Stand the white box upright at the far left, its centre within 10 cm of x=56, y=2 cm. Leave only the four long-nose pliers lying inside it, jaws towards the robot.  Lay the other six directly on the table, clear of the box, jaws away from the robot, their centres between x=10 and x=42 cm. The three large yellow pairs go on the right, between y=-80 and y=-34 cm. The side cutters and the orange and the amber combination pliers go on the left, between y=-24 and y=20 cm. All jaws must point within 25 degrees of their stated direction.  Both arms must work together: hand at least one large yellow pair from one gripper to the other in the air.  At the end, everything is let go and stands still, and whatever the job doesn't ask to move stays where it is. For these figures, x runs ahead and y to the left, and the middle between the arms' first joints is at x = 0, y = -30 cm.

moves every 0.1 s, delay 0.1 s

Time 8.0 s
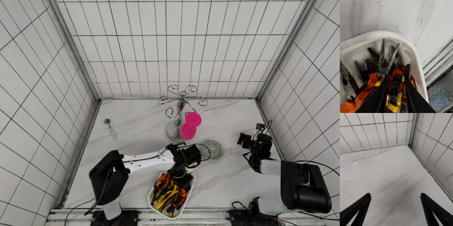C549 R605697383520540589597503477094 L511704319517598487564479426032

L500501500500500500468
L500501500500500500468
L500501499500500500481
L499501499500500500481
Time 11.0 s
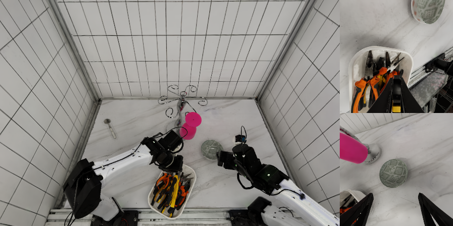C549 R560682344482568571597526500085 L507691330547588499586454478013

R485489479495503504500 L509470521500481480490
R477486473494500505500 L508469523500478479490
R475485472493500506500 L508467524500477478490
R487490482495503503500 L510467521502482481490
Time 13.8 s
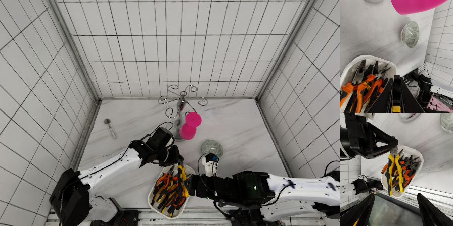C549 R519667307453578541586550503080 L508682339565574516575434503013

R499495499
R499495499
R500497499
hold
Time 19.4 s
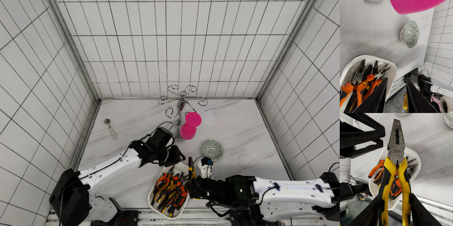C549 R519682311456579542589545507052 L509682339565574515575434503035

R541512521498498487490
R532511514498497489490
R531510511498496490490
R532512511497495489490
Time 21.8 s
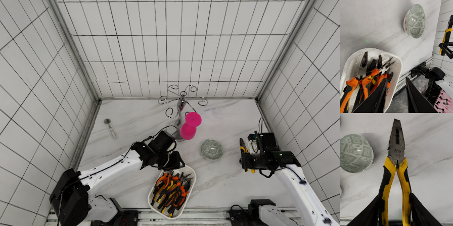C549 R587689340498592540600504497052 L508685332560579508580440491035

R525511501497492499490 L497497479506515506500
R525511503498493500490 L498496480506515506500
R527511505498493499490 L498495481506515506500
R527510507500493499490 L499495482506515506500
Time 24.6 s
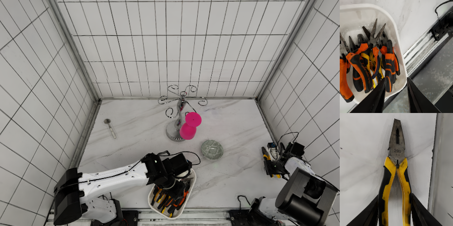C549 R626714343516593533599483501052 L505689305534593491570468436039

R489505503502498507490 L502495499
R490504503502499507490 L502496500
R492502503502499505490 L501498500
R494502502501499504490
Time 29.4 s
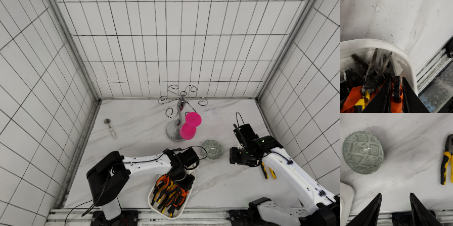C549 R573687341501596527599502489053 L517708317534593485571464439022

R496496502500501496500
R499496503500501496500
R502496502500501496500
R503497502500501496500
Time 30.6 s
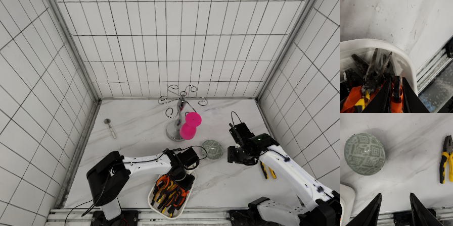C549 R572686342504596527599499488053 L517708317534593485571464439022

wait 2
L499501498
L498501497
L498501497500500501478
L498501497500500501478
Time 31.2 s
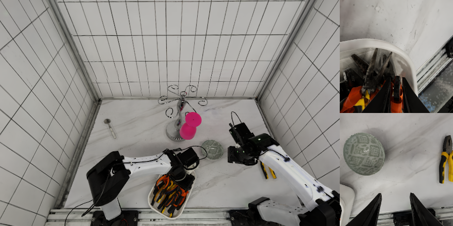C549 R572686342505596527599499488053 L517708317534593484571463440015

L499499501502500501491
L499498502502499500491
L499498502502500500491
L498493502494498499491
L497488502486497497491
L498478502479496495491
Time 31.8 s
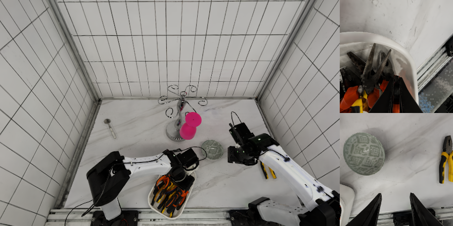C549 R572686342505596527599499488053 L516709315534592481571461441010

L500470504476495493491
L505452504484498494491
L508438501492500496491
L507448499496502497491
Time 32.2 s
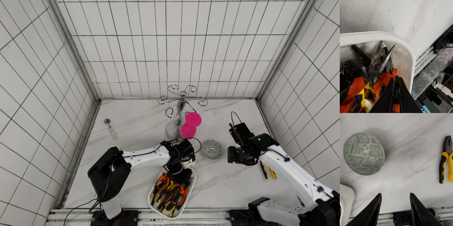C549 R572686342505596527599499488053 L515702317538586466573450454010

L503466498498502498491
L496484495
L497488496
L502487499501501497491
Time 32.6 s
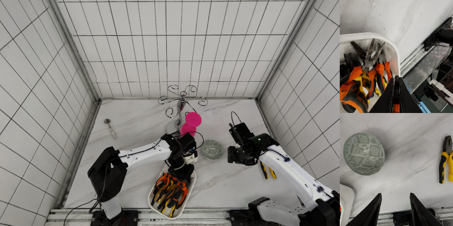C549 R572686342505596527599499488053 L516694317537585463573449455010

L503487501501501496491
L504487502501501496491
L504488502502501496491
L503491502502500497491
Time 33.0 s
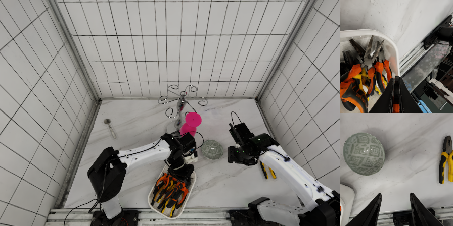C549 R572686342505596527599499488053 L516693316538585463573448455010

L501496502
hold
hold
hold
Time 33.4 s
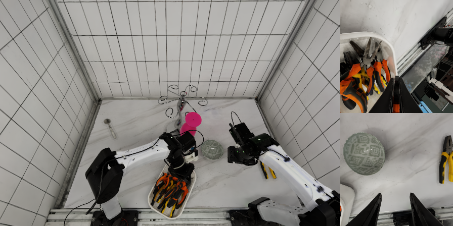C549 R572686342504596527599499488053 L516691317539584464571447454010

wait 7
L490498510500496498491
L479494520501491496491
L469491526501488494491
L473491519501491495491
L475492516501492494491
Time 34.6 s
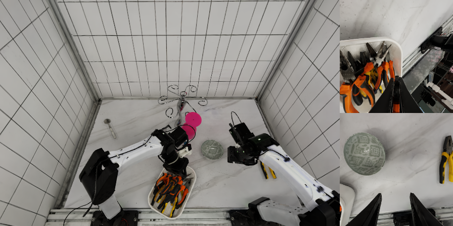C549 R572686342504596527599499488053 L510689324546583469574445461010

L473495516500492494491
L467495519500490494491
L474495515500492495491
R490499497500501501500 L476496514501494494491
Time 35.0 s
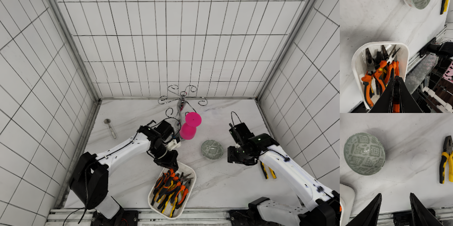C549 R572686342504596527599499488053 L501686332554581477575442469010

R480499493499502501500 L473498514500494494491
R474499491499504501500 L468499518500492494491
R474498491499507501500 L465499522500491494491
R476496491500509501500 L467500520500492493491
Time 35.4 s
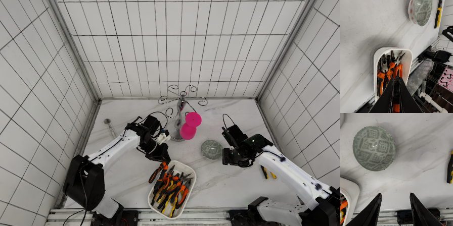C549 R564687340502597526600500492053 L493685340560578485575438476010

R477496491500509500500 L468501519500493493491
R476496491500510500494 L468502518500493493491
R476496491500510499495 L468503519499493493491
R475496490500511499500 L468505519499493493491
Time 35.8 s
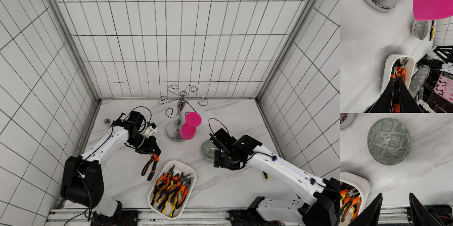C549 R553687336500597524599503490049 L481683349566575496573434482010

R486496494500510499500 L479505512498496494491
R484497494500510499500 L480503514499496494491
R480497493500510499500 L478500518499495493491
R471496490500509499500 L472499524500493492491
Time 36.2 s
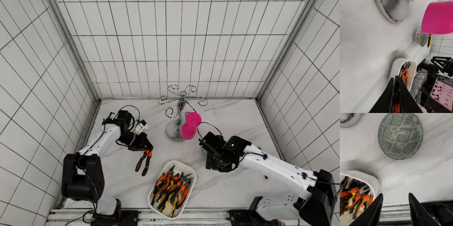C549 R544686333500597523599504485048 L472684355570572501571431488010

R480497493501508499500 L478500518500494493491
R482497494501509499500 L480500516500495493491
R480497493501509499500 L479499518500494492491
R471496491501509499500 L473499525500492492491
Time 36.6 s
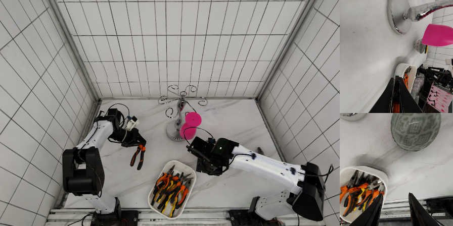C549 R534686330499597522598505482048 L463684363572568509569428493010

R480497494501508498500 L478500519499493493491
R482498494501509498500 L479501518499493493491
R481497493501509498500 L479503519500493492491
R473497491500508498500 L473504525500491490491
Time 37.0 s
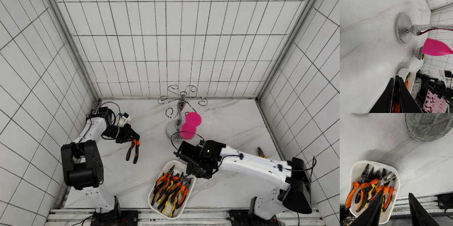C549 R524685326498598522597507478048 L454685371574565517566425499010

R481498494501507498500 L478504519500492492491
R481499494500508498495 L484512516501495493491
R479498492500508498495 L489520513501496494491
R471498490500508498500 L488527515501496494491
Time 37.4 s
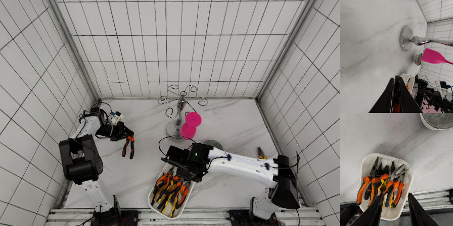C549 R514685323497598521596508475045 L446687377576561524562422504010

R468499488500508498500 L490535511500497495491
R472500489500508497500 L494538504500498496491
R476500490500508497500 L499538499499500496491
R486500493500507497500 L501530498499500496491
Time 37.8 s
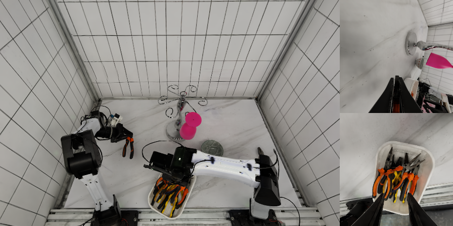C549 R500684319495598521595511472043 L443697380576560526560421505010

R491500495500507496500 L501526499500500496491
R494500496500506496500 L501523497500500497491
R494501497500505496500 L502522496499500497491
R497503496500504496500 L502521495499500497491
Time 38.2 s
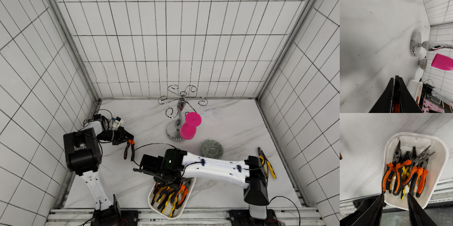C549 R492684316494598520594512468043 L442703381576559527560420505010

R500503497500504495500 L502519495498500497491
R500502498500504495500 L502518494498500496491
R500502498500504496500 L502517494498500496491
R501502498500504496500 L502517493498500496491
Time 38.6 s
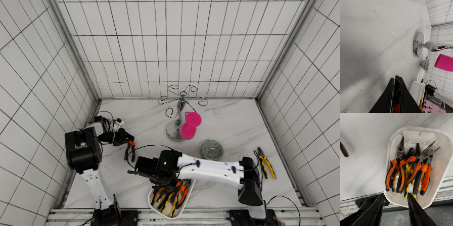C549 R489684315495598520593512466043 L442707382576559527560420504010

R501503498500503495500 L502517492498500496491
R502502499500503495500 L502514492498500496491
R505503500500502495500 L503511492497500496491
R509504500500502495500 L503508492497500496491
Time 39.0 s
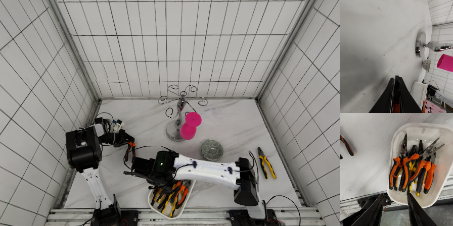C549 R487683314494598520593512465043 L442710382576559527560420503010

R509503500500502495500 L503507492497500496491
R509503500500502496500 L503507492497500496491
R509503500500502495500 L503507492497500496491
R508503500500502496500 L502506493497500497491
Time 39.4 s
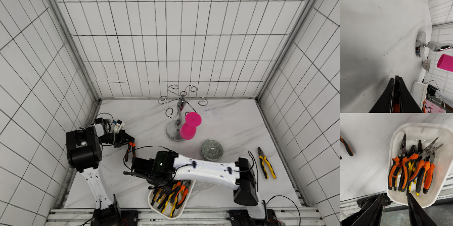C549 R487684314496598520593511465043 L442711381577558527560420504010

R506503501500501497500 L502504495
R503502501 L501501498
R501501502
R501501502
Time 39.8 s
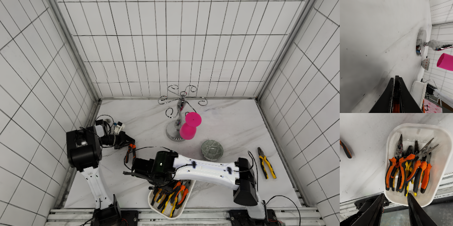C549 R489684314498598519593509464043 L443712380578557526558419505010

R500501502
hold
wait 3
R505506514500503500493 L500500499500499500514
R510513526499505500493 L500500499500499500514
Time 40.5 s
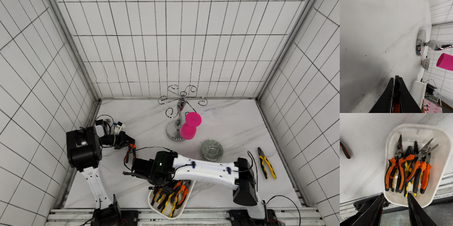C549 R489684314499598519593508464042 L443712380578557526558419505010

R510514524499504500500 L500500499500500500512
R510514529499505501500
R508512529499504503500
R505508521499502504500
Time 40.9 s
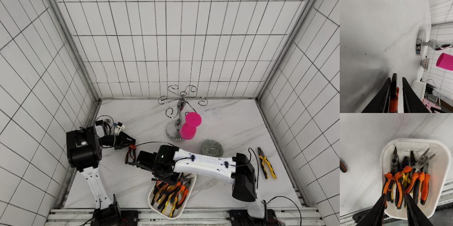C549 R493690323504598519590505457037 L443712379578557526557418506022

R506510523498502504492 L493486498
R505512524498503505492 L486473495
R503509519498502505500 L486472495
R501512513498500505500 L485462493503501502500
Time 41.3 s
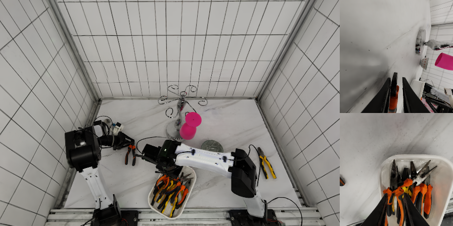C549 R497695331506598518588504452029 L441710378579556525556418508022

R496514506498498505500 L485456491503502502500
R495513502498498504500 L488461492503502502500
R494514501499498505500 L490464489503503506500
R494517502499498504500 L494470483502504510500
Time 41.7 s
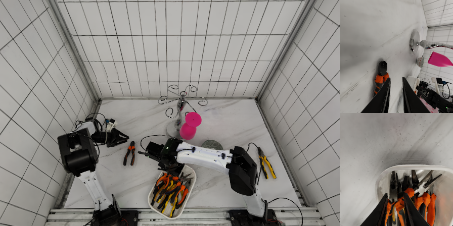C549 R498700334505598517587504451029 L436700377578556527557418507022

R496523502498498503500 L497477482502506517507
R495522503498499504500 L495482484503506523507
R495517503498499504500 L495489486502507527507
R495511501498499503500 L497495486501507529500
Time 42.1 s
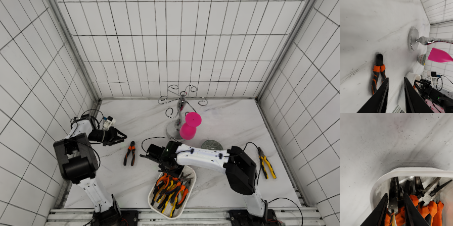C549 R498706335504598518587505451029 L435692373572564526566425504029

R494504500498498503500 L498500485500507530507
R496502499498498503500 L496501485501506530505
R496502498498499503500 L495502484500505530507
R497502498498499502500 L494502485500504531500
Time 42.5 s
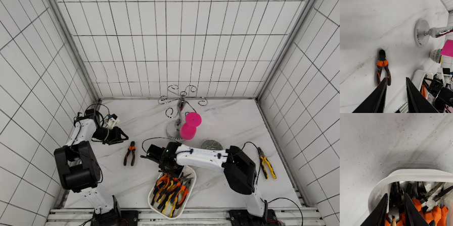C549 R498707335503598518587506452029 L437689369557579523582443496036

R498502499 L492503490500502524500
L491503491500502523500
L490503492501501521500
L491502491501501522500
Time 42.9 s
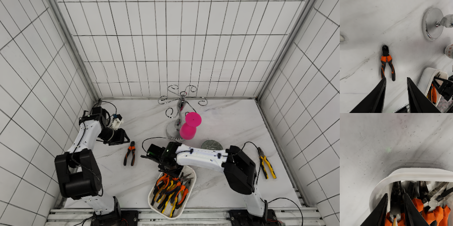C549 R497707335502599516588507452029 L438689365541589520591460491040

L494499491502502522508
L492498493502502522508
L491499493502501522500
L490500495502500518500
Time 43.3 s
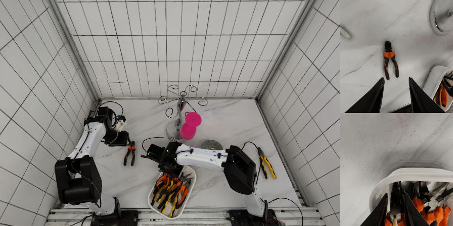C549 R497707335501599516588506452029 L439688362527594519596475486047

L490500497501499513500
L489499500501498509500
L490499500501498508500
L492499501502498507500
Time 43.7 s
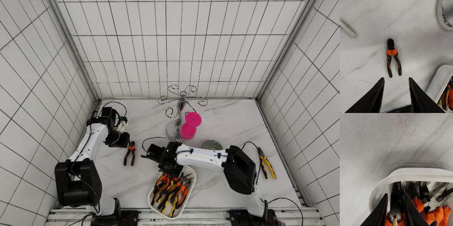C549 R497707335501599516588506452029 L439688361520596518597483485047

L493499501502498506500
L495498502502499505500
L496498502502499503500
L498499503
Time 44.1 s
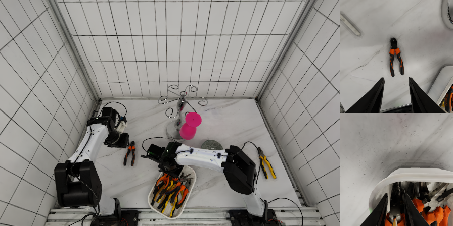C549 R497708335502599516588506452029 L437688361515597519598487486047

L499499502
hold
hold
hold
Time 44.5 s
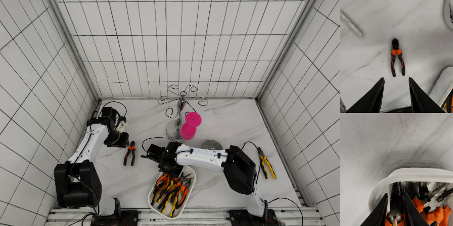C549 R497708335502599516588506452029 L437688361514597520598489487047

hold
hold
R501499500500500500471
R501499500500500500471
R501500499500500500484
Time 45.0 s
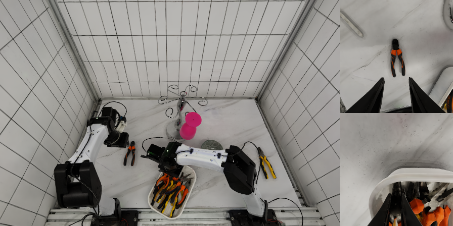C549 R497708335501599516588506452017 L437688361514597520598489487047

R501499499500500500484
R501499499500500500484
R501494498499501501490
R502489496
R503480494497502502490
R503472492496503502490
R503450493496503503490
R501428495497504505490
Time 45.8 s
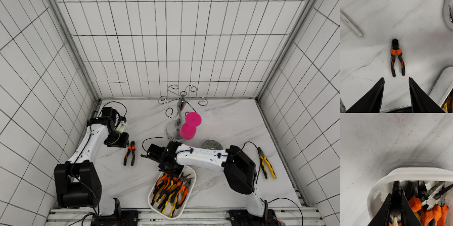C549 R498706334503599514587504451017 L437688361514597520598488487047

R497435498499504507490
R499452498499503506490
R504473495499502504490
R503482496498502503490
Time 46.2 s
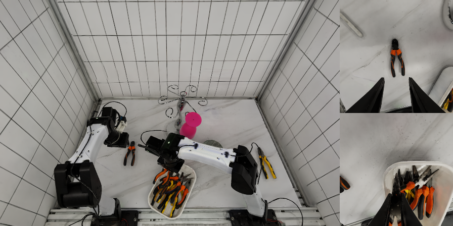C549 R497694334502599513586505450017 L437688361514597520598488487047

R498483498500502505490
R497482499500502505490
R496483500501501506490
R496484501501500506490
